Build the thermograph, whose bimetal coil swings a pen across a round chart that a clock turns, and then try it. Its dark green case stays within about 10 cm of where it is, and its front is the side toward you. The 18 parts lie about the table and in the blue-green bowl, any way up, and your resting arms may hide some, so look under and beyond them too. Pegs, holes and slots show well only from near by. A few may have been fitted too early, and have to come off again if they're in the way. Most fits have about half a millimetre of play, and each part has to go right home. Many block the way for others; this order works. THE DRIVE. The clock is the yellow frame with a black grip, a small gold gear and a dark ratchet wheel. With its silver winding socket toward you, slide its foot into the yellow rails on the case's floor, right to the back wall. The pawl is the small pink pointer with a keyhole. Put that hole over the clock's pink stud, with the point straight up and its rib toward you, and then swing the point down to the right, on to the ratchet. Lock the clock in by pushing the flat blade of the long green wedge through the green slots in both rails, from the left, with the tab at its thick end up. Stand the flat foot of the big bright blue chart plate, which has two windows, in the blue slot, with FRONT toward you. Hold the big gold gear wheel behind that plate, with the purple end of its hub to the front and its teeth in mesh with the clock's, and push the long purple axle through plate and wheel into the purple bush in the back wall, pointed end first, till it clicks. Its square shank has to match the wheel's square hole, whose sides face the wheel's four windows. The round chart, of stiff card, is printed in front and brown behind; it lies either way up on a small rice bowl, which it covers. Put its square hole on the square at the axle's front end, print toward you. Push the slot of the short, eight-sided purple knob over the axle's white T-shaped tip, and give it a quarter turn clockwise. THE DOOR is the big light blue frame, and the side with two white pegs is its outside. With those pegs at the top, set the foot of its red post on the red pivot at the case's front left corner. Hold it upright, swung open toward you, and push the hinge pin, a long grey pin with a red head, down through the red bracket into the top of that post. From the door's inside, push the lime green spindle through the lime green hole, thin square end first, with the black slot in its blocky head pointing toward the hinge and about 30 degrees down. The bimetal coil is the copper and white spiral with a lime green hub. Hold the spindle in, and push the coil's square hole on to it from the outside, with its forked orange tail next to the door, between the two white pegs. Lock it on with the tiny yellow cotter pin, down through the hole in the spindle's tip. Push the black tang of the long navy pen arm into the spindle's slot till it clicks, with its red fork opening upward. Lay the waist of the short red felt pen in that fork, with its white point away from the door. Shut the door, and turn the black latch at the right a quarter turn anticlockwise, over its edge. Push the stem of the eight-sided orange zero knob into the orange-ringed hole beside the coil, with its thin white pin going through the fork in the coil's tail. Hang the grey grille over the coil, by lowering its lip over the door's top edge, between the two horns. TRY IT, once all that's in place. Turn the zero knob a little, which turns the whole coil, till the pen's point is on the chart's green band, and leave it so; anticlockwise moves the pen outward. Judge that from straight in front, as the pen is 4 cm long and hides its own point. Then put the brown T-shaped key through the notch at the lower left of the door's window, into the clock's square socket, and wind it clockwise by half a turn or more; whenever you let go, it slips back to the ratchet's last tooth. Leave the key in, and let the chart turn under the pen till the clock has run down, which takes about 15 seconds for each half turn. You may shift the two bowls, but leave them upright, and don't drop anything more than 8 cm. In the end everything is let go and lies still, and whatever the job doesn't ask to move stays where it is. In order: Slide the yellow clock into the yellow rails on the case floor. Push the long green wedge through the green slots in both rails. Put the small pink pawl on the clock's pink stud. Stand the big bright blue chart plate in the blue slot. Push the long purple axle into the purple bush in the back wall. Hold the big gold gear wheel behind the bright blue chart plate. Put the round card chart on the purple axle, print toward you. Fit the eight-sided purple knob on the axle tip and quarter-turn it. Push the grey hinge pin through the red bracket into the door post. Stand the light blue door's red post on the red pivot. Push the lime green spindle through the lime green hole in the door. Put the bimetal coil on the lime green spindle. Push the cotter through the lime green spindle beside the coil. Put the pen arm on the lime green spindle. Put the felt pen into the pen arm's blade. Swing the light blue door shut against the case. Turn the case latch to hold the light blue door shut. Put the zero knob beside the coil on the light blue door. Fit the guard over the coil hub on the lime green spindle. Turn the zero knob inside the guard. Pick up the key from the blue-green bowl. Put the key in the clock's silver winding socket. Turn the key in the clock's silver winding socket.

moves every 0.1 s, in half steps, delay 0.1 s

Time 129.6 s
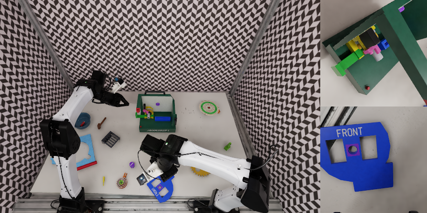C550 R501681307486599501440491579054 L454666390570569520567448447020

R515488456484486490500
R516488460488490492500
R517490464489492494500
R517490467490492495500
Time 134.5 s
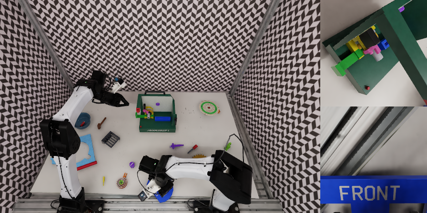C550 R499714299490599492434499575054 L454666390570569520567448447020

R502504499
hold
hold
R500500500500500500460
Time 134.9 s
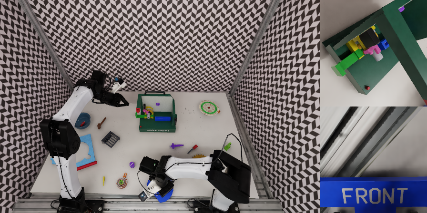C550 R500715299491599492435501576054 L454666390570569520567448447020

R500500500500500500460
R500500500500500500465
R502500499500500500473
R502500499500500500473
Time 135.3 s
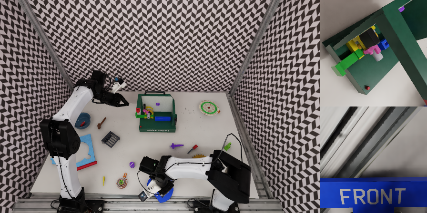C550 R500715299491599492435501576028 L454666390570569520567448447020

R502500499500500500473
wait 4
R503478500 L509494513511502488500
R506456500499504498490 L518486527523502475500
R496434514504512507490 L522492523527504464500
R479416531510518521490 L521482519531504457500
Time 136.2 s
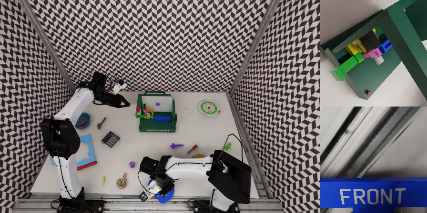C550 R501714298493599491435502576028 L455670391573565521564445447020

R471412552515528532490 L517474514536502453500
R474418565517534535490 L518472511538502449500
R479424574517538535490 L517482504535504451500
R478428575520538538490 L516490500532504451500
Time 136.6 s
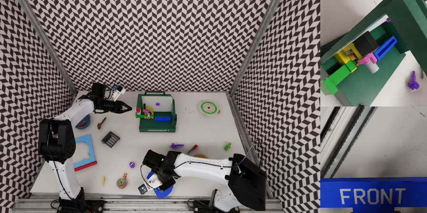C550 R499703303480598497446491583028 L457676390584548525553436444020

R479432576521540540490 L512498495526504459500
R479434579523540541490 L509502489521504463500
R480436581524542540490 L506494495519504473500
R478436582524542540490 L503496497516504481500
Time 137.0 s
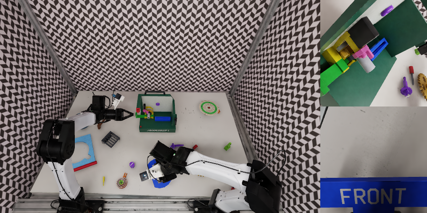C550 R498695312464593509465478591028 L459684386591531527541429443020

R478436582525542542490 L500490503514502488500
R480436584527544543490 L498494504509502492500
R481438585528544545490 L498498504506502495500
R481436585529546546490 L495500504505502496500
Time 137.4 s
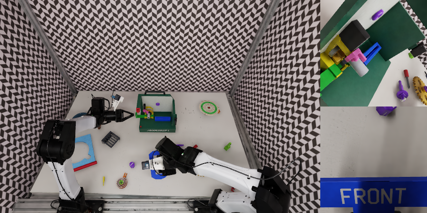C550 R497691320453585523486467593028 L460683386593525528537430439020

R481436585529546549490 L497502503
R484432585529548549490 L495504504
R485428587530548550490 L497506503
R485424590533548551490 L497506500
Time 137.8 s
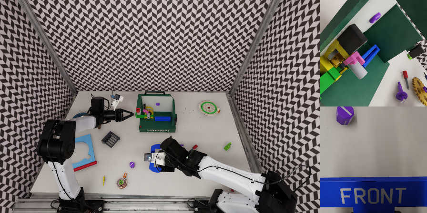C550 R496689327447575538510461591028 L460682386593524527536430438020

R487420588535548552490
R489418589535550552490
R491414587534550555490
R494412587534552555490
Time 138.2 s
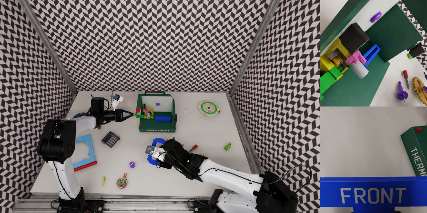C550 R495686335444562555533456584028 L460683386593523527535430438020

R497416585533552553490
R500418582533552553490
R503418580532552555490
R504416578532550555490
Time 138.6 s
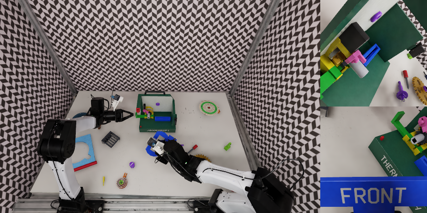C550 R495683343448548571557457570028 L460683386593523527535430438020

R503414574532550555490
R506414571533550553490
R508418567533550553490
R511418565532550555490
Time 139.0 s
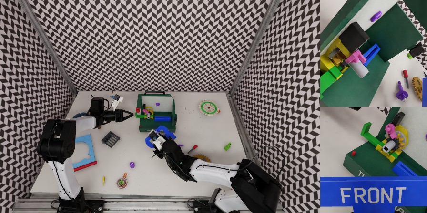C550 R495681351457534584575463554028 L460683386593523527535430438020

R511416565533550556490
R510412563533550556490
R508406564534550558490
R507404563535550559490
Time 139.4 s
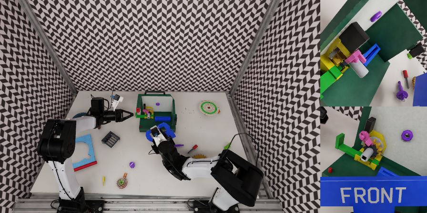C550 R496681359470523593589470536028 L460683386593523527535430438020

R504412560533546553490
R500424558529542549490
R500430564526538546490
R502432567525536544490
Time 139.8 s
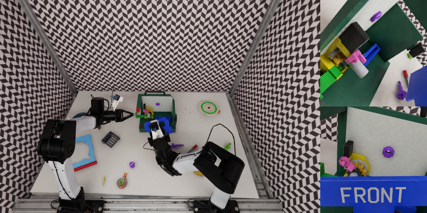C550 R494677367484511598597482517028 L460683386593523527535430438020

R508438564523532539490
R517442559519526531490
R523448551517522525490
R522450544516518521490
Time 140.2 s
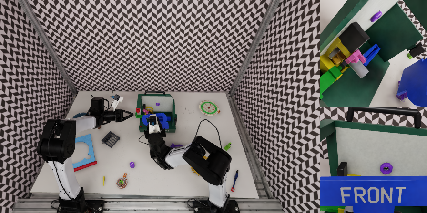C550 R491674374493505600599492508028 L460683386593523527535430438020

R518456540514514519490
R514458535513512518490
R513458534513510515490
R510458533513510515490
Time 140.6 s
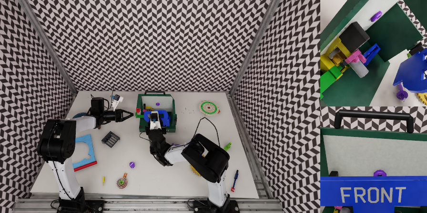C550 R493674378496503600600494504028 L460683386593523527535430438020

R509458535513508515490
R508460530512508514490
R508460525512508514490
R507462518510506512490
